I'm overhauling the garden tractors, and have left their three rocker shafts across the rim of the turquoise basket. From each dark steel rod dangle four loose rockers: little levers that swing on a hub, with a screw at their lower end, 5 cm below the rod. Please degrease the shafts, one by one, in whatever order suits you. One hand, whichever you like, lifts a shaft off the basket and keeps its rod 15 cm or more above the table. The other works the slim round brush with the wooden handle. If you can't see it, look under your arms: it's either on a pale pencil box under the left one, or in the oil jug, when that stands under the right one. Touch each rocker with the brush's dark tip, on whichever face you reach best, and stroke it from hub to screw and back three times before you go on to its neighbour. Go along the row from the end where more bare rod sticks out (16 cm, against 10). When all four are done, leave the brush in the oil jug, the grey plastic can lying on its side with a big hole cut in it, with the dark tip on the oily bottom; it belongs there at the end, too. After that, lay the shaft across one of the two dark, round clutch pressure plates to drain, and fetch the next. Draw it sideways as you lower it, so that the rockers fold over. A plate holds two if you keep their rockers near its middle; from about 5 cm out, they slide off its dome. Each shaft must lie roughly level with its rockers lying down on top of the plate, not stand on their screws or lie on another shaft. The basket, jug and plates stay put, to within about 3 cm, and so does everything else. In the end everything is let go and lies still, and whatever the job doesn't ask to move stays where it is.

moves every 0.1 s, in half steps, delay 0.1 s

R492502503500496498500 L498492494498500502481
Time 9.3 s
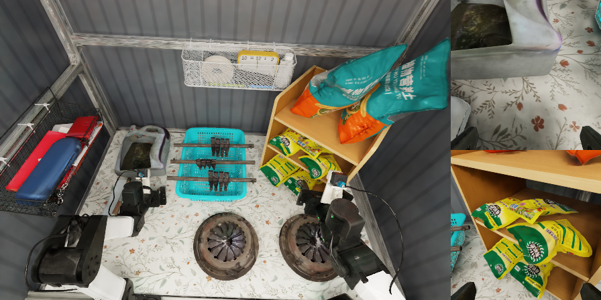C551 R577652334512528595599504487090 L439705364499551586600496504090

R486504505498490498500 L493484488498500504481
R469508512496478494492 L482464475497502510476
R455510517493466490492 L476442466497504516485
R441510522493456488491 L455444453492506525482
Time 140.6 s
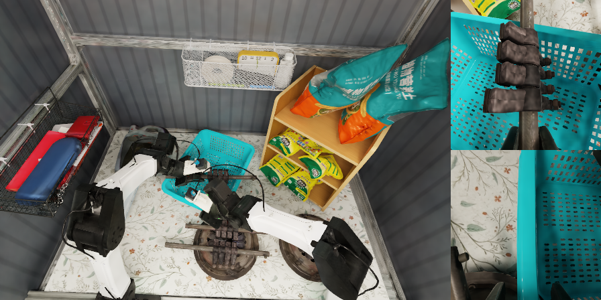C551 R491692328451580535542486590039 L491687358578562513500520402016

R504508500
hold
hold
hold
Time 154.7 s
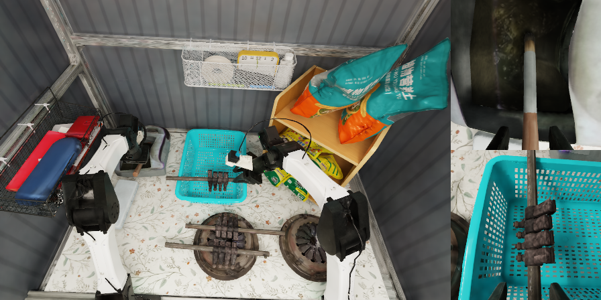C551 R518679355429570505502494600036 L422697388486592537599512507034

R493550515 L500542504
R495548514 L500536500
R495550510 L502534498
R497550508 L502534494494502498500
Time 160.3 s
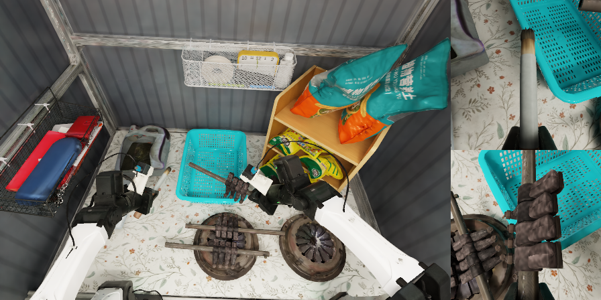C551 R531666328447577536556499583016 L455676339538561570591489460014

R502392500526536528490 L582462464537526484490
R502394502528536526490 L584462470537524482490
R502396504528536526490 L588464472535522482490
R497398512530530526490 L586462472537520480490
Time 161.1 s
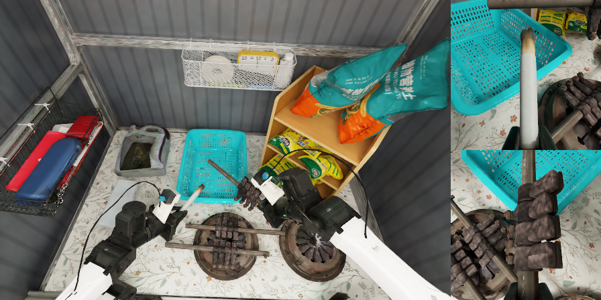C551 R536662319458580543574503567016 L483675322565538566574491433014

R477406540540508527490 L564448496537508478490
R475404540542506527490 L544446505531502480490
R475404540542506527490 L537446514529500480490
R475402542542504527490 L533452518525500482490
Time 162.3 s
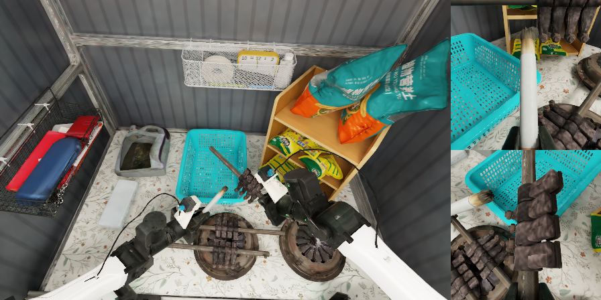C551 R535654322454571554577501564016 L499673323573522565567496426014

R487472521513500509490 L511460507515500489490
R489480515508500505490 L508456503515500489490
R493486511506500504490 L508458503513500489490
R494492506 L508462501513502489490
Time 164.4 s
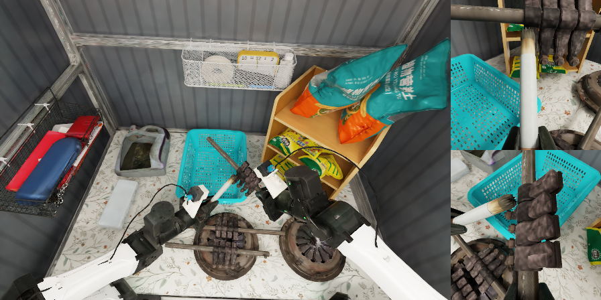C551 R533651324452566558577500564016 L506664329575514565565497424014

L510508503
L506510502
L506506502
L506504502
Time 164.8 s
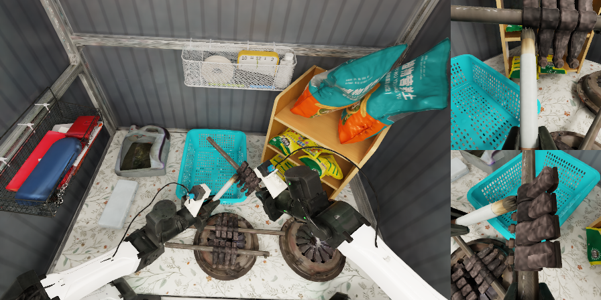C551 R533651324452566558577500564016 L506664329575515564565497424014

L504504502
L504504502
L504502500
L504500500
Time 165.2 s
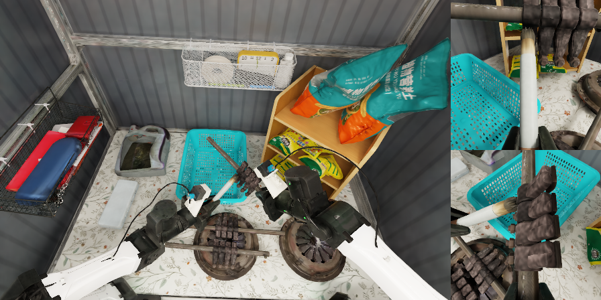C551 R533651324452566558577500564016 L506665329575515564565497424014

hold
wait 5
L500492498
L498486496502502498490
L500502500498502500490
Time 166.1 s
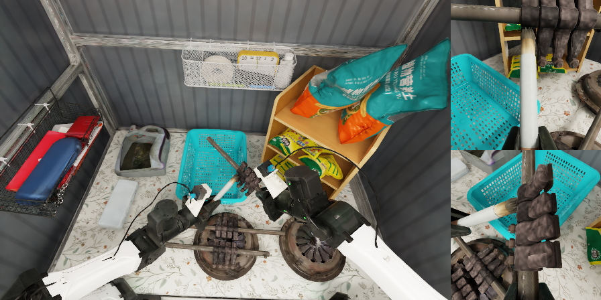C551 R533651324452566558577500564016 L507664329575515564565497424014

L502522502494500504490
L502540506491500509490
L505554508487500511490
L502542504489500509490
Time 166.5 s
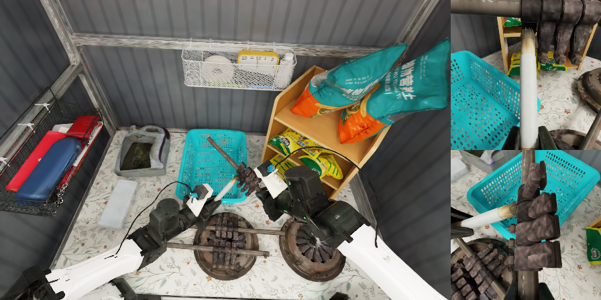C551 R533651324452566558577500564016 L508669330575520563565497424014

L498522502494500504490
L494494496500500498490
L492476495504500496490
L489460491507500491490
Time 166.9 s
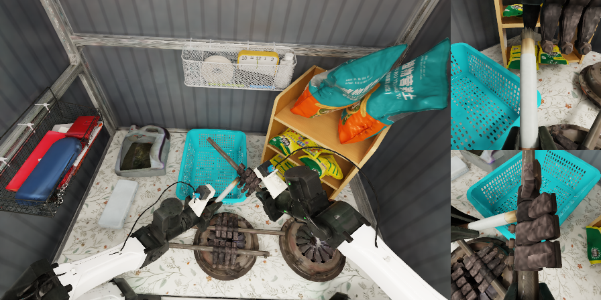C551 R533652324452567557577500564016 L508670330575521563565496424014

L487448489511500489490
L491460493509500491490
L494480494504500496490
L498506500498500500490
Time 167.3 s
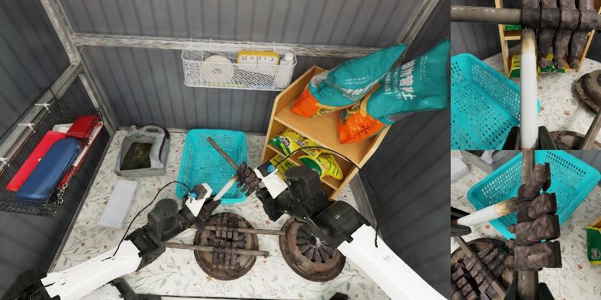C551 R533651324452566557577500564016 L507664329575516564565497424014

L502522504494500502490
L504540506490500507490
L505552508487500509490
L502538504490500507490
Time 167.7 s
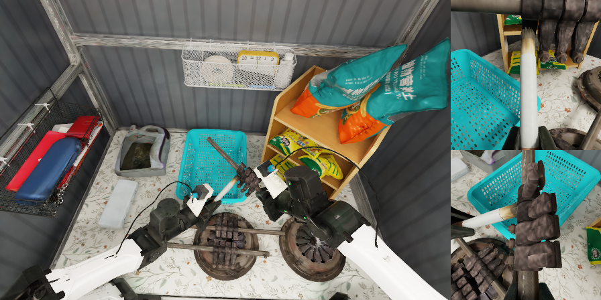C551 R533651324452566557577500564016 L508669330575521563565496424014

L498518502
L494496496500500498490
L492478495504500496490
L489464491507500491490
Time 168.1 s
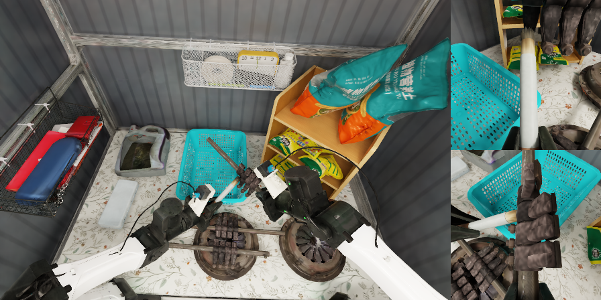C551 R533651324452567557577500564016 L508670330575521563565496424014

L487450489511500489490
L489462491509500491490
L494482494504500496490
L498506498498500500490
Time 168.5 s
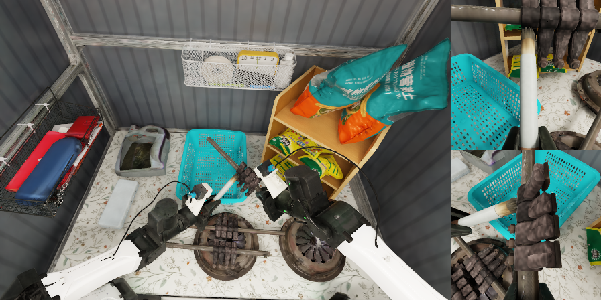C551 R533651324452566558577500564016 L507664329575516564565497424014

L502524502494500502490
L504540504490500507490
L504556506487500509490
L502542504490500507490
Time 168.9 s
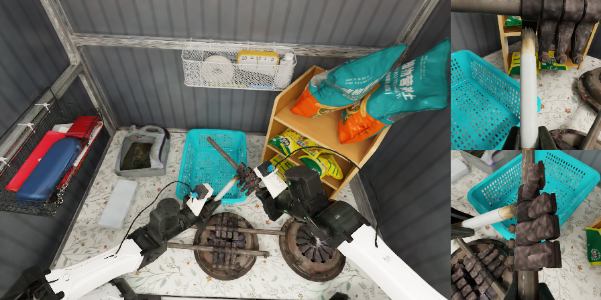C551 R533651324452566558577500564016 L508669330575520563565497424014

L500522500494500502490
L494498496500500498490
L491480493504500496490
L489464489507500491490
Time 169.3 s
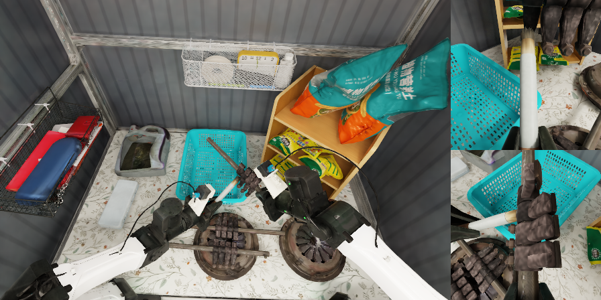C551 R533651324452566557577500564016 L508669330575520563565497424014

L487450487511500489490
L489466489507500491490
L493484492
L489508489500500498490
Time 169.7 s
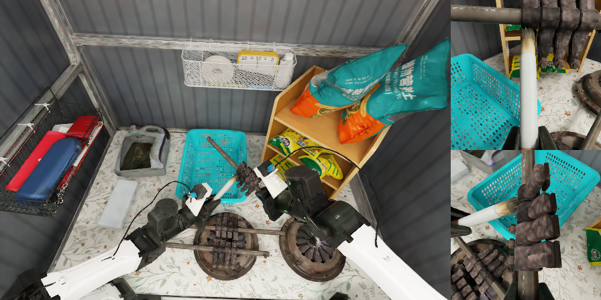C551 R533651324452566558577500564016 L507664329575516564565497424014

L483528483496500502490
L490528475496504502490
L500526468496508502490
L513504477500508498490
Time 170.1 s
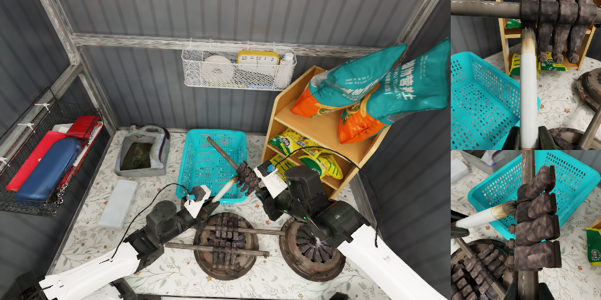C551 R533651324452566558577500564016 L506666327575516564565497424014

L517488485502508496490
L516482495502506496490
L514476503504504496490
L510488503
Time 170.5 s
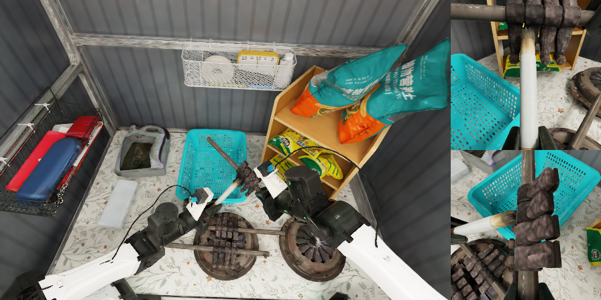C551 R533651324452566558577500564016 L509664326577515562563498422014

L504504498498502500490
L502508494
L500506494
L500506494
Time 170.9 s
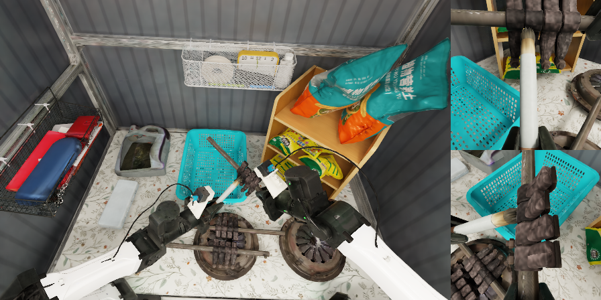C551 R533651324452566558577500564016 L509664326577515562563497422014

L502506494
L500506494
L500506494
L502506494
L500506494
L500506494
L500506496
L500504496
R498496502
R498496504
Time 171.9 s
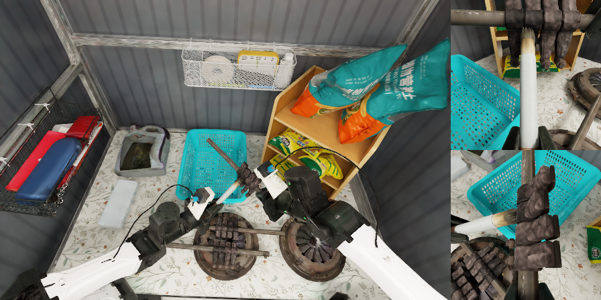C551 R533652324452567557577500564016 L509665326578516561562497422014

R498496504
R500496504
R500496504
R500498504
R500496504 L500494498502502498490
R500496504 L502490496
R500496504 L504506500498502502490
R500498504 L506524504494500506490
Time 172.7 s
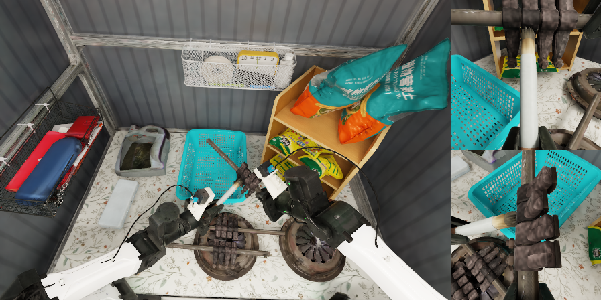C551 R533652324452567557576500565016 L509665325578515560561497421014

R500498504 L508542505491500509490
R500496504 L509556509487500513490
R500498504 L505546508489500511490
R500498504 L500526506494498506490
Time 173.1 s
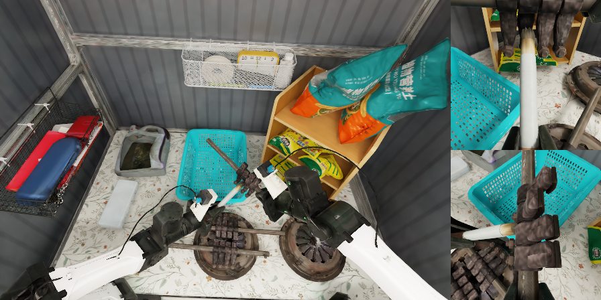C551 R533652324452567557576500565016 L511671326578521559561496421014

R500496504 L496496502500498500490
R500498504 L494478500504498496490
R500496504 L492462499508498493490
R498498502 L490450497511498491490
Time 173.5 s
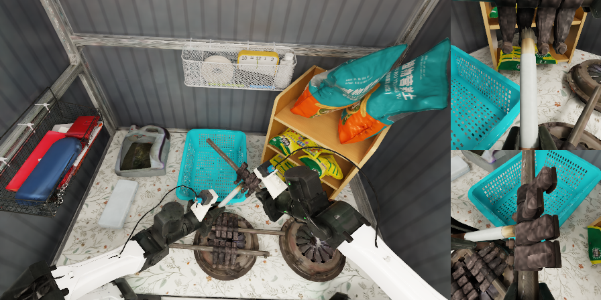C551 R533651324452567557576500564016 L510668325579518559561496421014

R498498502 L492466499508498493490
L494486500
L500516506496498504490
L503534510493498509490
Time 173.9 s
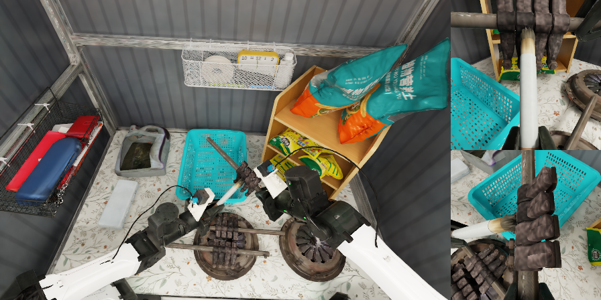C551 R533651324452566558576500564016 L510664324579514560560497420014

L505550512489498513490
L505562512485498515490
L503548510489498511490
L501530508493498509490
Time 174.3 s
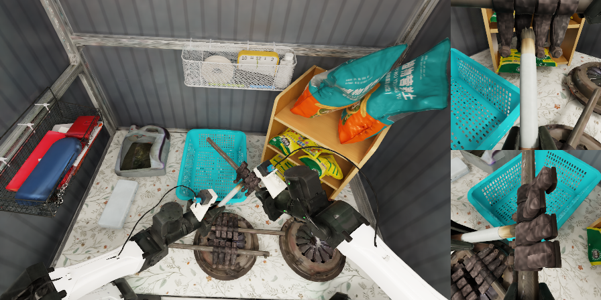C551 R533651324452566557577500564016 L511670325578520559561496421014

L496500502500498502490
L494482500504498498490
L492464499508498493490
L490452497509498491490
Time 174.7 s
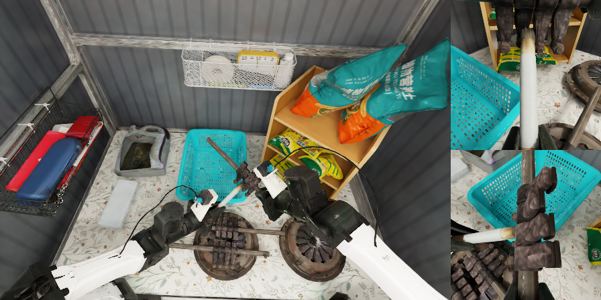C551 R533651324452566557577500564016 L511668325579518559561496421014

L492466497508498495490
L494486500
L498516506496498504490
R502502498 L503538510491498509490
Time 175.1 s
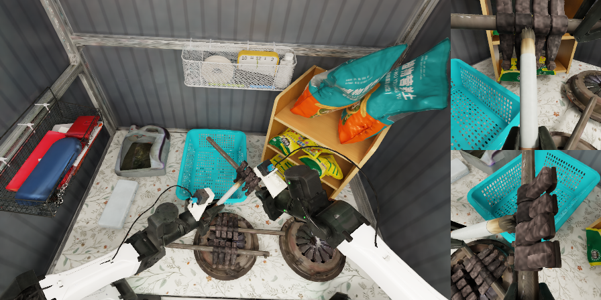C551 R533651325452566558577500564016 L510663324579513560560497420014

L505554512487498513490
R502502498 L505566512485498517490
L503548510489498513490
L498530506493498509490
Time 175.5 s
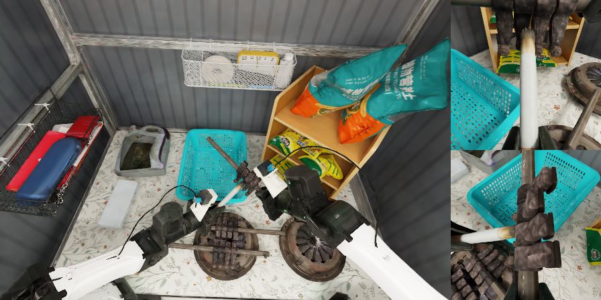C551 R533651324452566558577500564016 L511670325578520559560496420014

L496502502498498502490
L494484500504498498490
L490466499508496495490
L488454495509498491490
